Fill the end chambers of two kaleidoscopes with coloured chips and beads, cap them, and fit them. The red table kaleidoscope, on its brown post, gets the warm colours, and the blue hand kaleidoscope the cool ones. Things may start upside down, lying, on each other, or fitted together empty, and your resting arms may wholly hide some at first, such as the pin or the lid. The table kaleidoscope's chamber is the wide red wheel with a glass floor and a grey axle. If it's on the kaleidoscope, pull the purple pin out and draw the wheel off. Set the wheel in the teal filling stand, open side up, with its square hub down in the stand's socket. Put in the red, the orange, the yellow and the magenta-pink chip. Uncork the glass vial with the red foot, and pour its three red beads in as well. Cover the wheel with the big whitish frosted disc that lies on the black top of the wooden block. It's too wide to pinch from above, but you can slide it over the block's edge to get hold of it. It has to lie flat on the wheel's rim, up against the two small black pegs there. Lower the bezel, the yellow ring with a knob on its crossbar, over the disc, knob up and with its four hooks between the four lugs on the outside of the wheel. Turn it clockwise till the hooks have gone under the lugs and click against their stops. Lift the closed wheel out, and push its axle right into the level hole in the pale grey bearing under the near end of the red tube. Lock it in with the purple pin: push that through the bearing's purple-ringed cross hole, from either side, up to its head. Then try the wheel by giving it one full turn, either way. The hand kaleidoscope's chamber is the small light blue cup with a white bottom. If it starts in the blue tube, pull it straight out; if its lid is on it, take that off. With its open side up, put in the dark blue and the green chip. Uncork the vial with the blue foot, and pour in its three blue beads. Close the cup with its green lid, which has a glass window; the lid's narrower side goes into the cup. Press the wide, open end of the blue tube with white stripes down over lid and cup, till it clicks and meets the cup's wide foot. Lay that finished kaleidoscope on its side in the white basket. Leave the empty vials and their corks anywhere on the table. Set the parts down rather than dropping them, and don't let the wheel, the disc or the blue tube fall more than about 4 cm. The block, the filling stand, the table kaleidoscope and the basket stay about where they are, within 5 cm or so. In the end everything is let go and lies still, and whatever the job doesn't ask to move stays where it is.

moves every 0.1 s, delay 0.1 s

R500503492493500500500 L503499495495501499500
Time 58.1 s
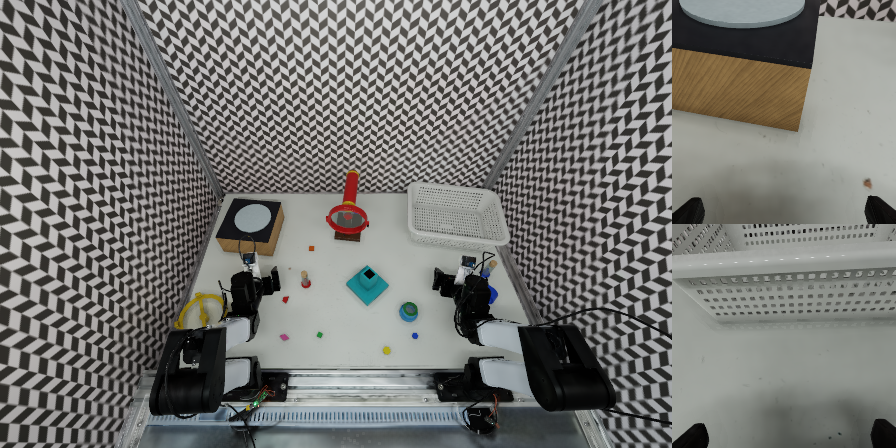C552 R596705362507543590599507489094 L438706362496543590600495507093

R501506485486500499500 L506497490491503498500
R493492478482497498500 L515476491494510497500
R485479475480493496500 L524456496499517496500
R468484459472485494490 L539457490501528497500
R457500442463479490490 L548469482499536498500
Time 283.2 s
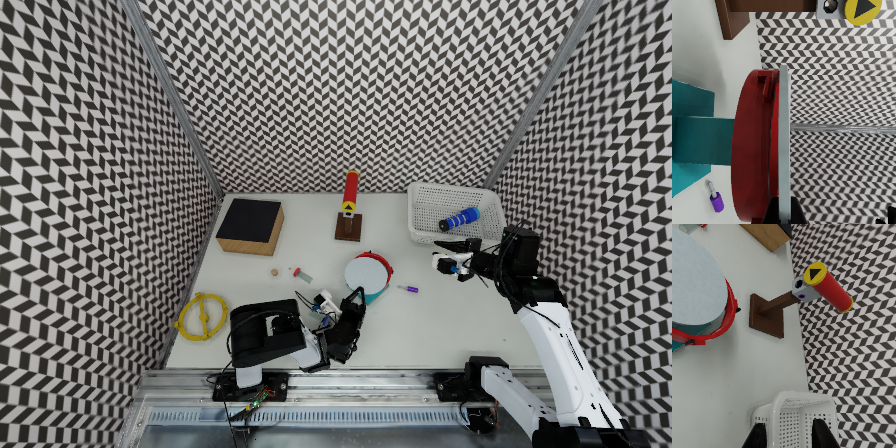C552 R564653350435542563509422562027 L519690338535507593502400507005

hold
hold
L500500501500500500530
L500500501500500500530
L500500500500500501522
hold
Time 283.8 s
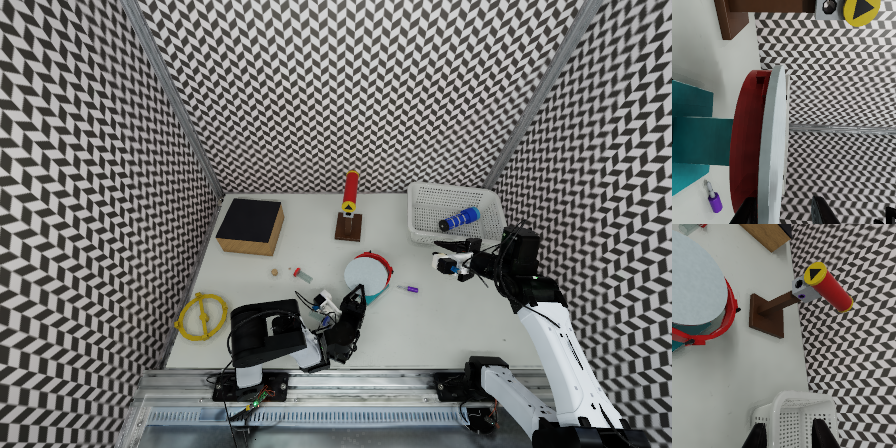C552 R564653350435542563509422562027 L519690338535507594501400507033

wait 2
L494502492500498502500
L487502483500497502500
L489506469499502505500
L493505461499507507500
L494505470498514514500
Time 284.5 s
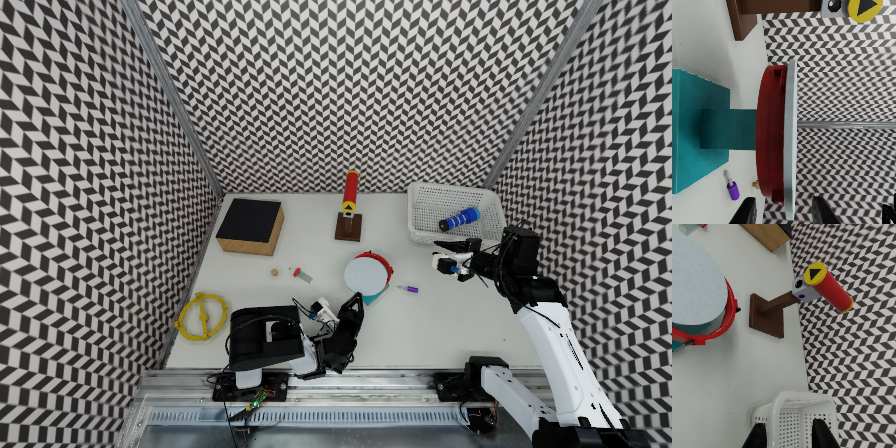C552 R564653350435542563509422562027 L517693331536509593507400507033

L492508481498519523500
L489510493498523530494
L490514496498528537494
L492518496498532540492
L492521493498535543500
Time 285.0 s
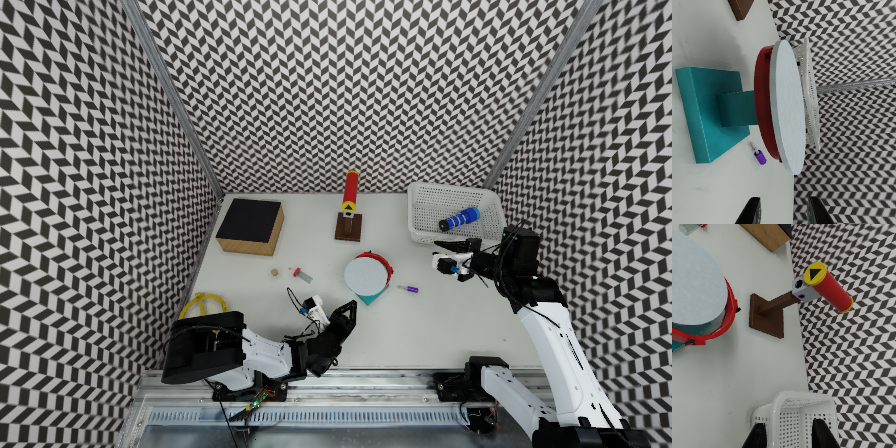C552 R564653350435542563509422562027 L512690326554522581533406504026

L493524490498536544494
L494521489498537544500
L495514490498537542494
L493511491498537541500
L491510490499537540494
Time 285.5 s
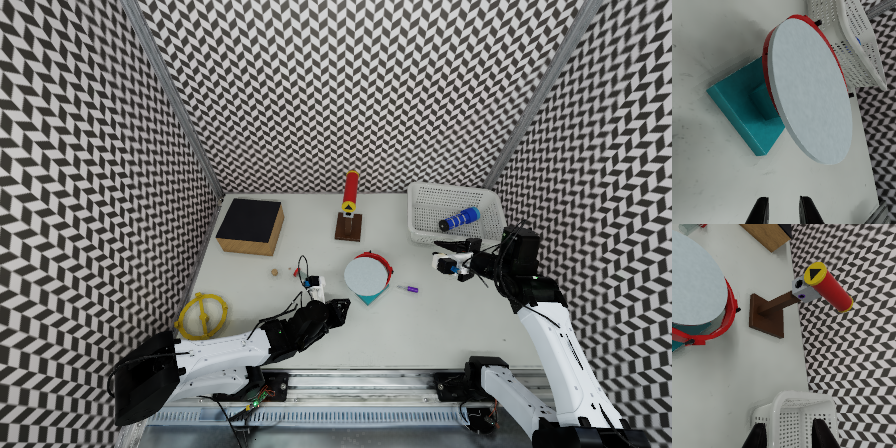C552 R564653350435542563509422562027 L507694328561552560572431487017

L489508490499537540500
L488508491499536540494
L486507493499536540500
L485504495500536539500
L485502497500535538500
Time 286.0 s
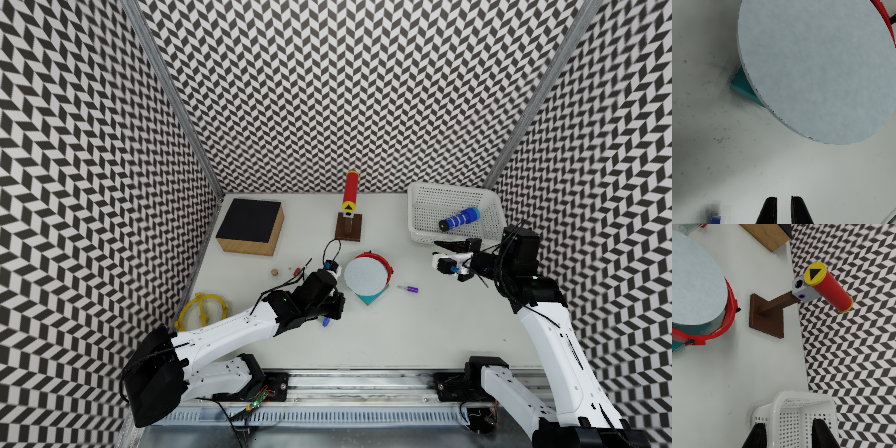C552 R564653350435542563509422562027 L503695330548579538585470456010

L490500499501534534500
L495498502502532530500
L498500503502524522500
L500501504502518515500
L500501503501511509500
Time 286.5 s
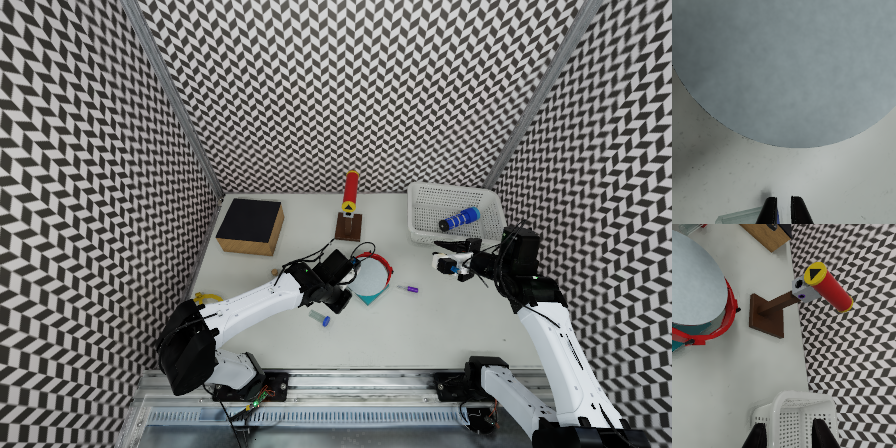C552 R564653350435542563509422562027 L503695332531591526572495431010

L501499504501506505500
L502496504501503502500
L502494504
L502493503
L503493503
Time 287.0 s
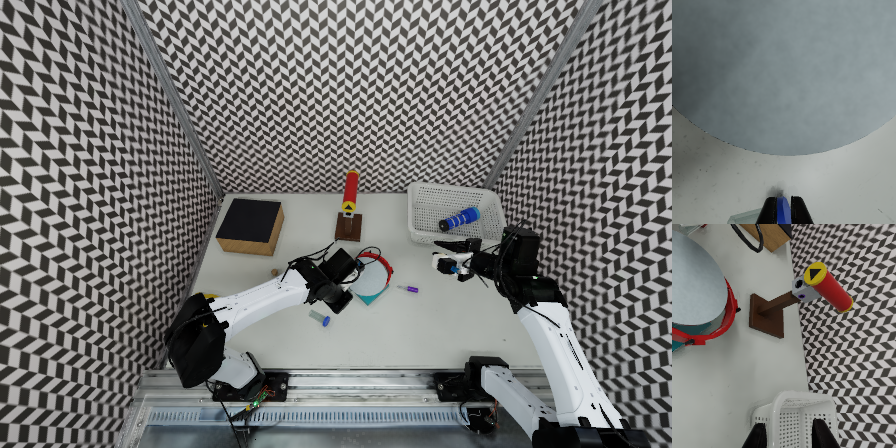C552 R564653350435542563509422562027 L502697332527593524567499426010

L503493503
L502493503
L502494503
L500497501
hold
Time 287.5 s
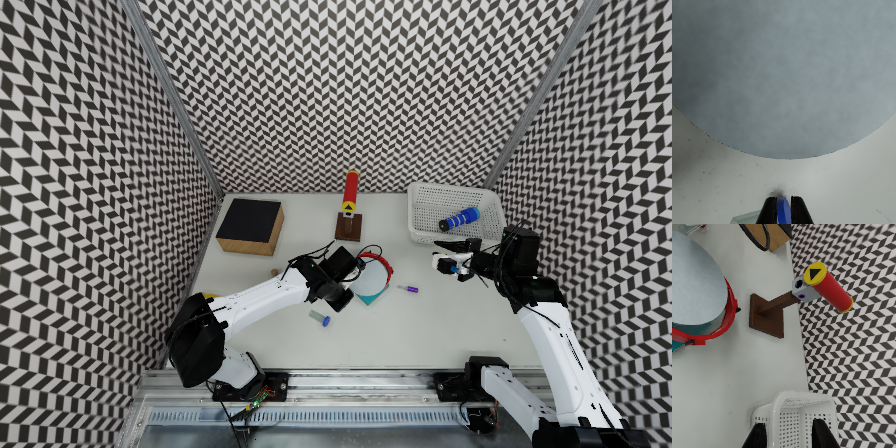C552 R564653350435542563509422562027 L503695333527593524567500426010

hold
hold
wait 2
L506500504
L510499508500498500500
L514500512
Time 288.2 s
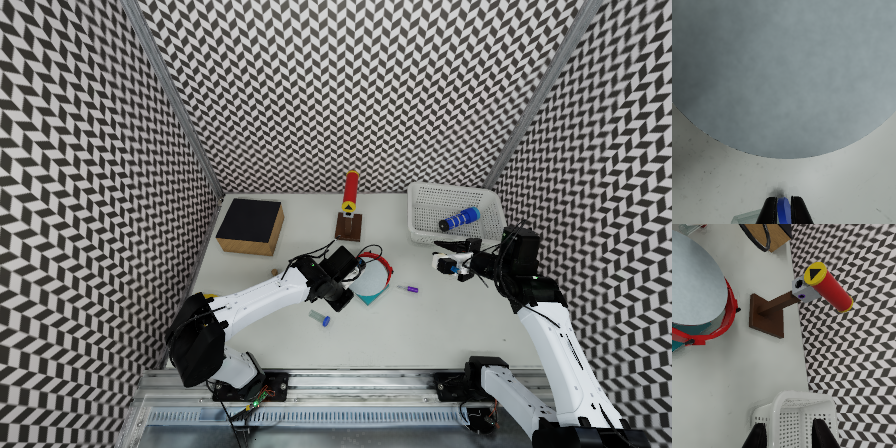C552 R564653350435542563509422562027 L504695334527593524567500426010

L515501512500496500500
L514501510500496500500
L515501510500495500500
L514500509500496499500
L512500508500496499500
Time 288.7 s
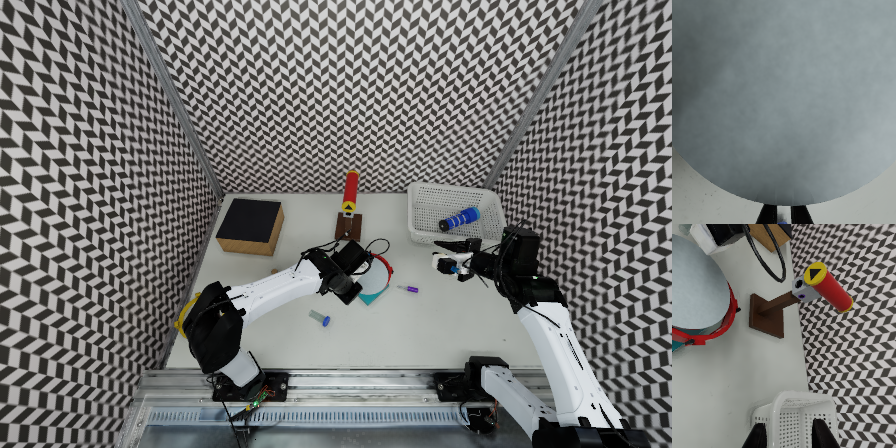C552 R564653350435542563509422562027 L509695338526593525569501427010

L509500507500497499500
L508500506
L506501504
L503501502
L502501500
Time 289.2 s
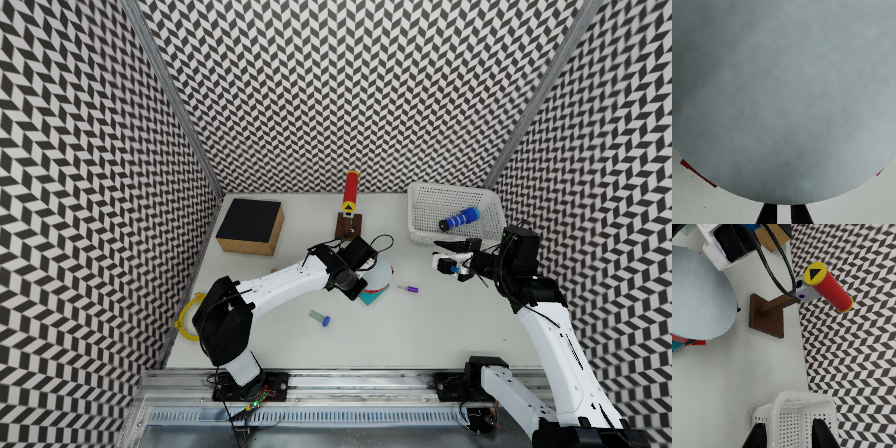C552 R564653350435542563509422562027 L512695341526593526570501428010

hold
hold
hold
hold
hold
hold
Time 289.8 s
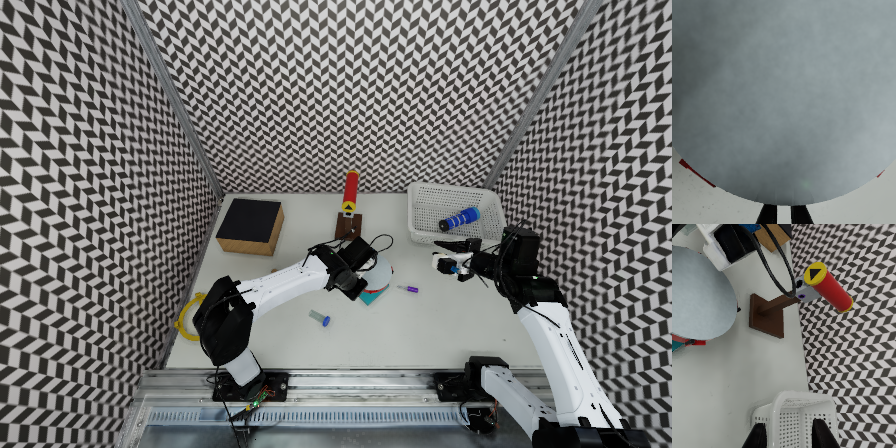C552 R564653350435542563509422562027 L512695340525593526570501429010

hold
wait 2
L493490494499500501500
L485481487
L472474485499496501500
L461468484500492500500
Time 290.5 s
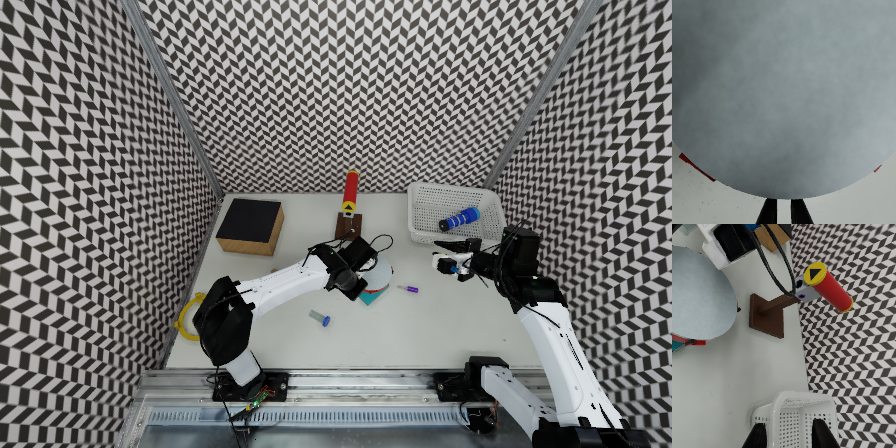C552 R564653350435542563509422562027 L511693339525594525571500430010

L441480483499484500500
L423499479496479502500
L410517476493475504500
L411520475492474504500
L416518476493475502508
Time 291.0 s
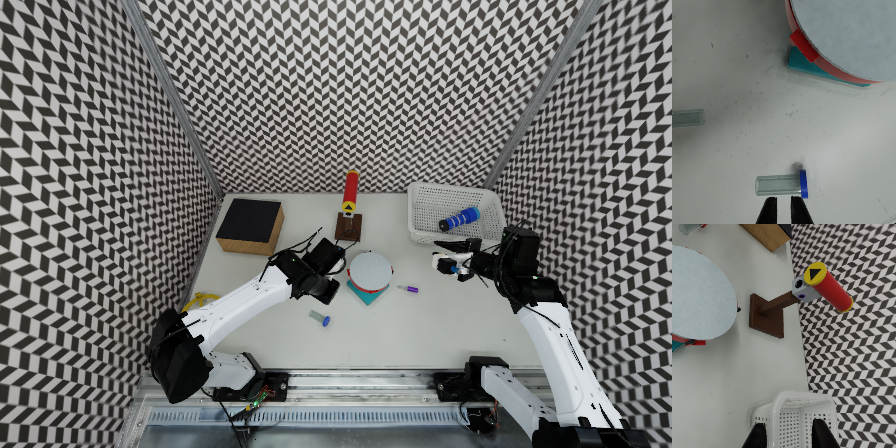C552 R564653350435542563509422562027 L486689333519593530586498449010

L419517476493475502507
L421517475493476501509
L424518474493477500505
L424519474494479500507
L426519475494481500500
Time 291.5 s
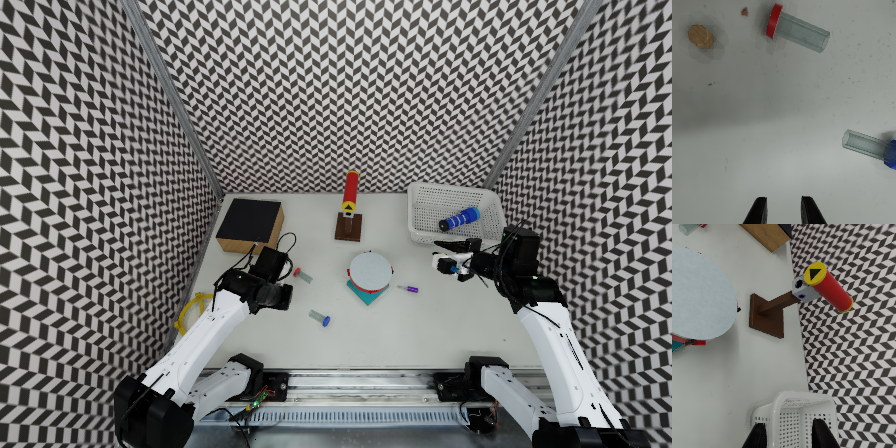C552 R564653350435542563509422562027 L453692329506594534599497489023

L428519476494483500507
L429519477495485501505
L431519476495486501507
L432519476495487500505
L440518480496490499506
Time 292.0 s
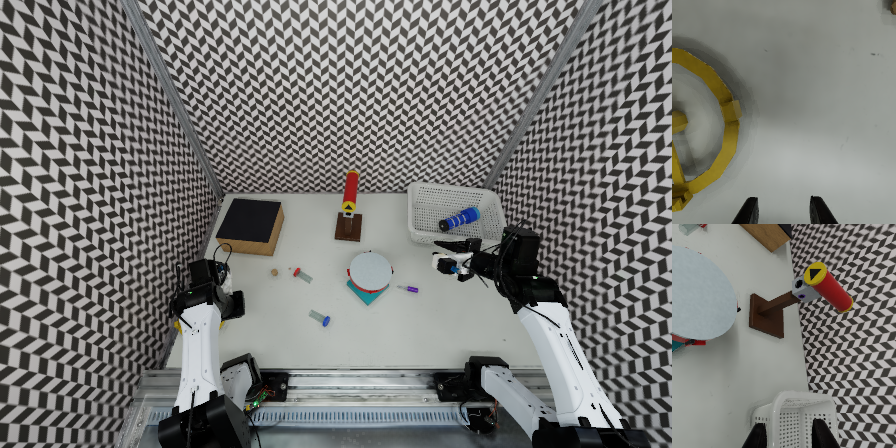C552 R564653350435542563509422562027 L420697321491595529596501528034

L447516484497492499500
L461511490499495499500
L468504495501496500500
L478500498502498501500
L486500499502499500500
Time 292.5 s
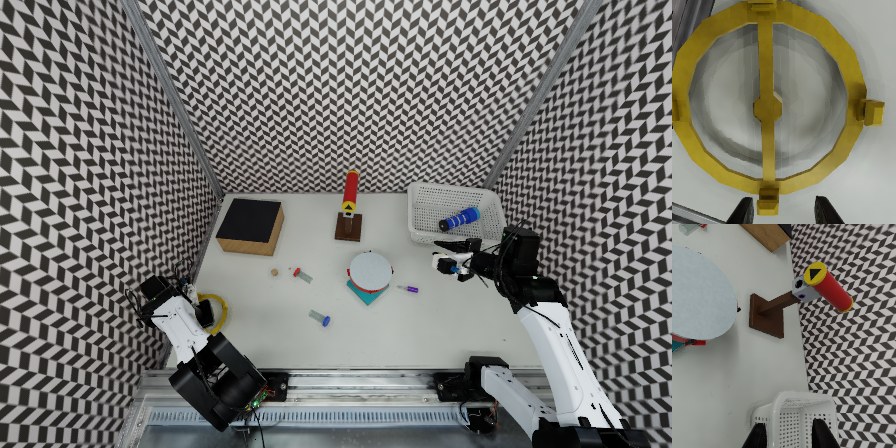C552 R564653350435542563509422562027 L401702316489597521590502543037

L496500500
hold
L502499501502502498500
L503499500502502498500
L504499500502502498500
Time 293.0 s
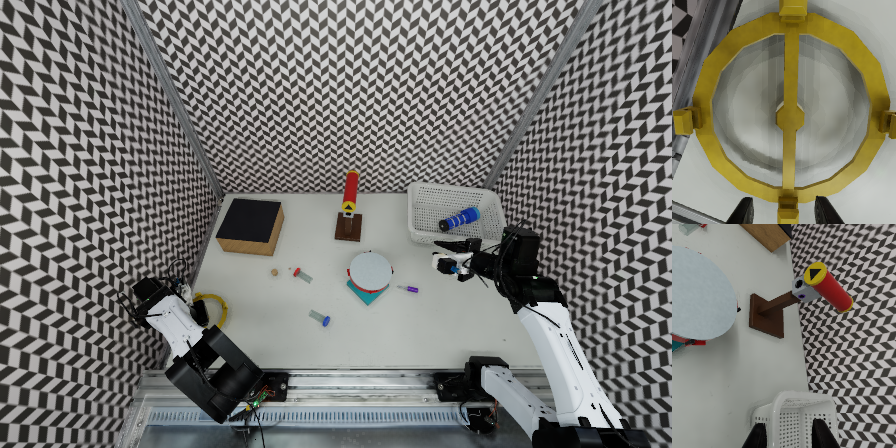C552 R564653350435542563509422562027 L399703316488597521590502543037

L504499500
L504499500
L503500499
L502500498
L501500498
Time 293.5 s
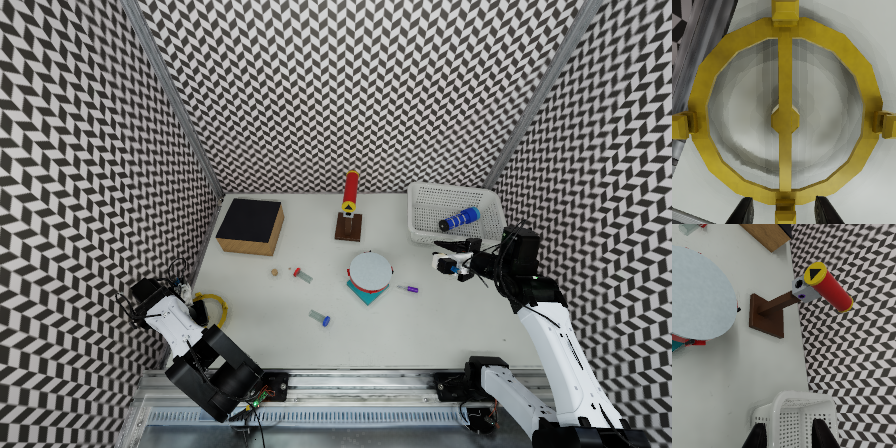C552 R564653350435542563509422562027 L400702316489597523591500542037

L501500499
hold
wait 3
L498506504501500501500
L495511508502500503500
L496520508
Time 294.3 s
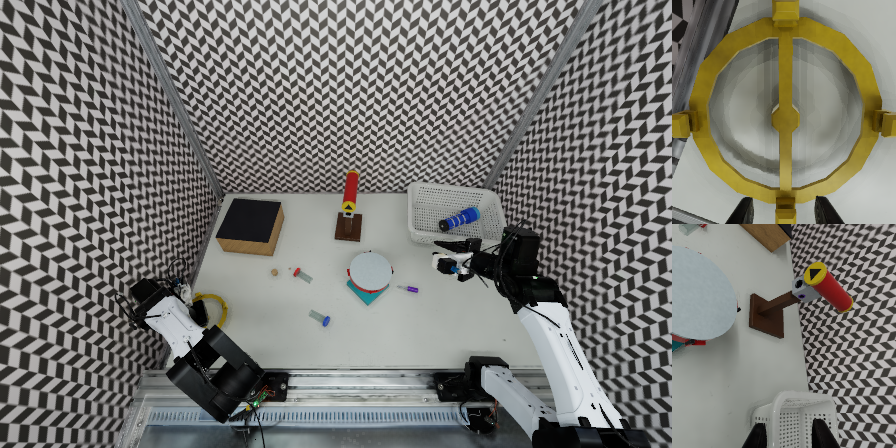C552 R564653350435542563509422562027 L400702316489597524591500542037

L497527508500500501500
L497528507
L496527506499499499500
L495522504
L496520503
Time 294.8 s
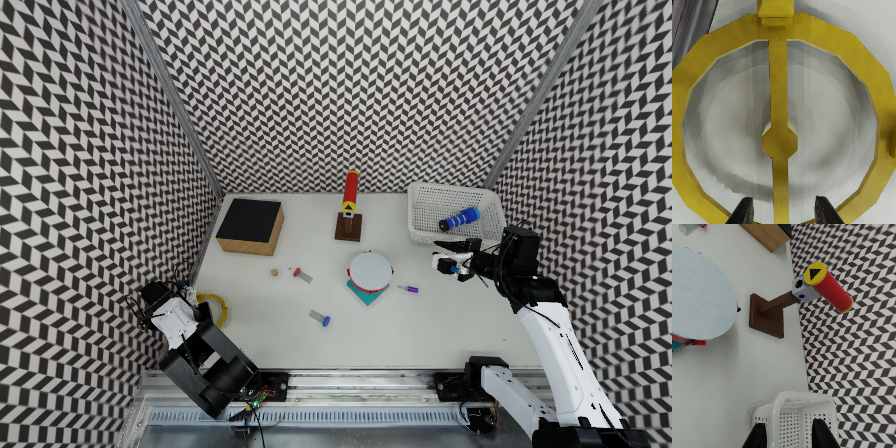C552 R564653350435542563509422562027 L400710318490597524591500541037

L498516502499498500500
L499513501
L499510500
L500509499
L501508498
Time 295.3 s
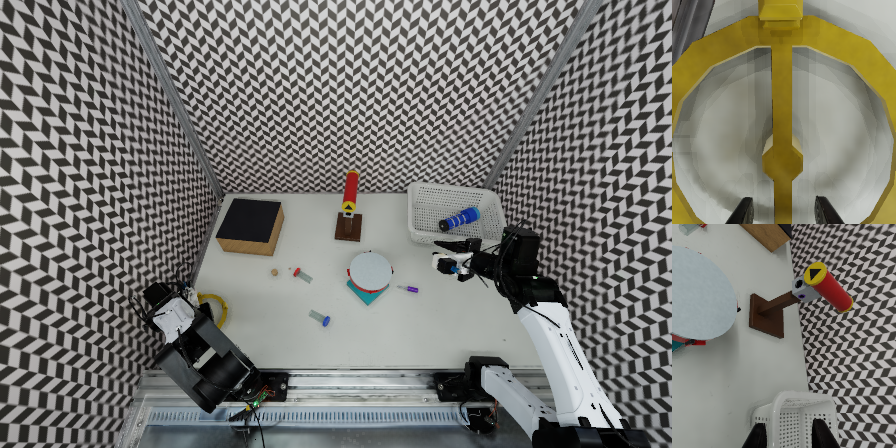C552 R564653350435542563509422562027 L399713319489596525591500541037

L501508498
L501508497
L501508497
L501507497
L500504499
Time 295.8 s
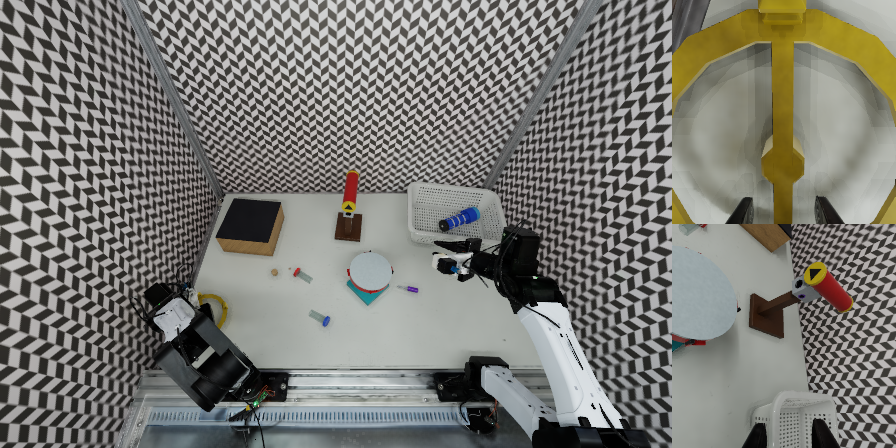C552 R564653350435542563509422562027 L399715319489597524591500542037

L500501500499500500463
L500500500500500500463
L500500500500500500483
L500500500500500500491
L500500500500500500491
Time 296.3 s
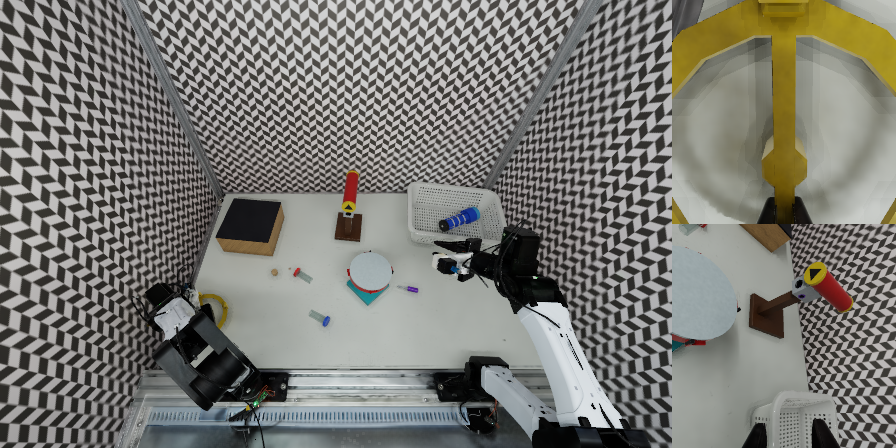C552 R564653350435542563509422562027 L399716319489597523591500542009

L500500500500500500491
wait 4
R494498501496500505500 L506492497499500498491
R489496502492499510500 L513485494498500496491
R482496504483501519507 L516469504504500499491
R476494505476501526507 L515453515510499503491
R473491505471503530509 L527447535522496504491
R472488505469504532506 L541449548530493501491
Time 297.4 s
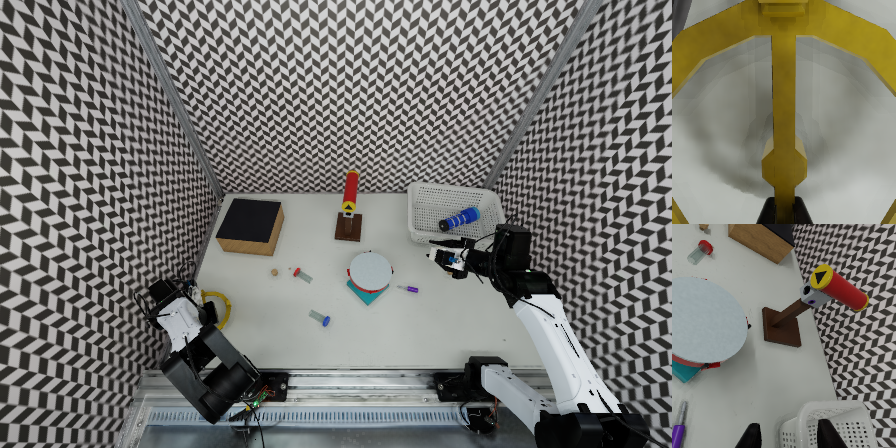C552 R561655352430543557522437575034 L404708320489596526591499542009

R471488504467504532508 L557454552535492493491
R471488503465503531505 L563459550536490487491
R471489503464503530508 L565460547536490479491
R471488502463503529506 L566457547536491475491
R471489501462502527508 L568453543535494470491
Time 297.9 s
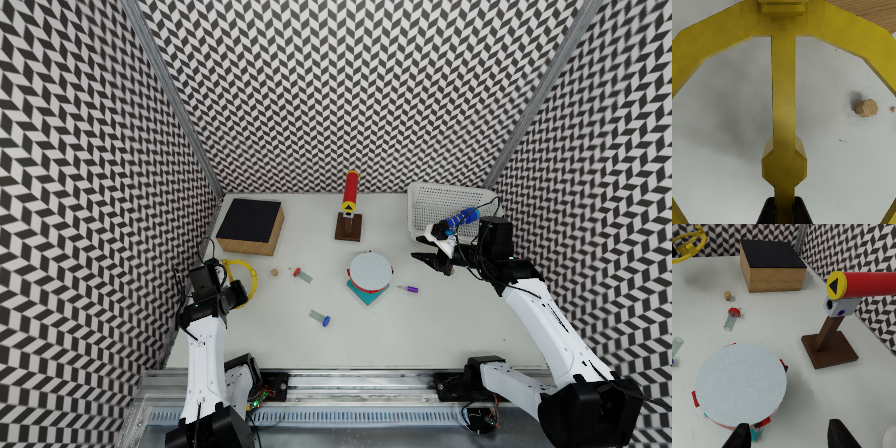C552 R551656354418538543543492590048 L431693339497577564589473537009

R472490500461502526505 L571449541534496466491
R472490500460501524507 L573446534532499461491
R472491499459501523505 L575443530530502457491
R472491498458500521507 L577440522526506454491
R472491497458500520505 L579435516524510451491
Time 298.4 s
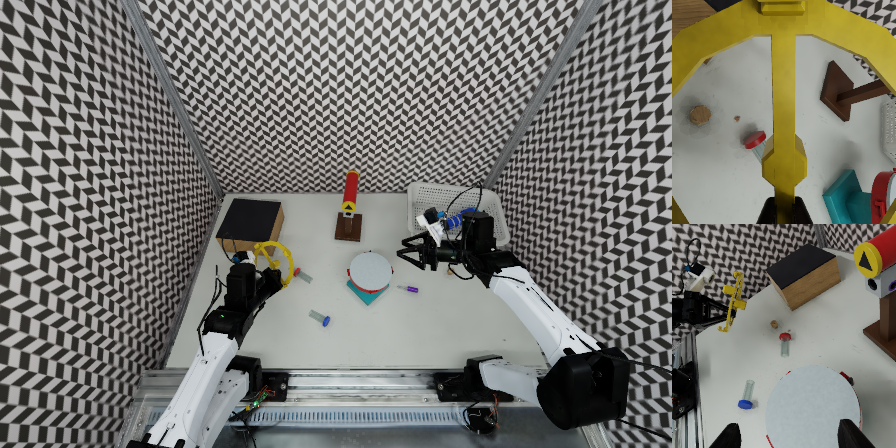C552 R541658354410533527541550576058 L464682348532549581568429517009

R473491496457499518506 L579434508520514449491
R473492496457499517500 L578436500516518448491
R474493496456498514500 L573441492510522449491
R474494495456498513500 L569441486507524450491
R476494495459498511500 L560445483504524454491
